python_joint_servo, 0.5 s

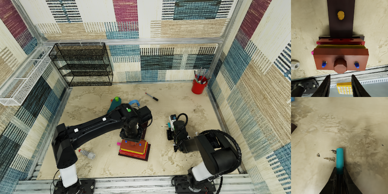R joints 15 86 16 29 2 5, 312 -228 14, 71 15 -68, 17 -98 -4, 13. L joints -58 108 99 -81 -1 -44, 188 5 156, 0 2 -100, -25 -97 -1, 38. Camera -122 -65 881, 63 0 -77, -3 -100 -2
right.servo_j([0.268, 1.509, 0.278, 0.500, 0.035, 0.088])
right.gripper.move(0.013)
left.servo_j([-1.020, 1.888, 1.729, -1.418, -0.016, -0.771])
left.gripper.move(0.038)

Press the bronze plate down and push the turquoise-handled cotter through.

right.servo_j([0.271, 1.467, 0.292, 0.453, 0.034, 0.092])
right.gripper.move(0.000)
left.servo_j([-0.991, 1.856, 1.700, -1.434, 0.003, -0.750])
left.gripper.move(0.030)
